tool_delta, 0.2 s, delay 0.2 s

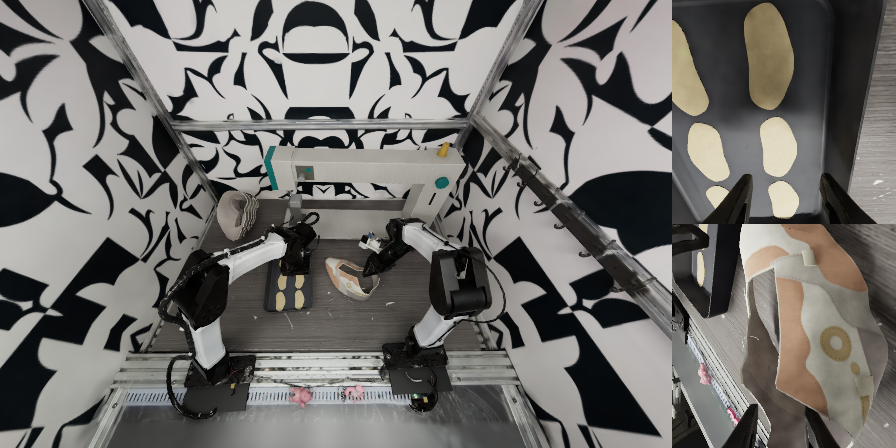R 121 703 332, -59 77 -23, 64 62 45, 31. L -137 748 351, 2 100 2, 100 -2 3, 48. Camera 802, 0 78 62, 100 -1 0

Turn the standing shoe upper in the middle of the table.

R509480492512504491501 L496497503502498499499
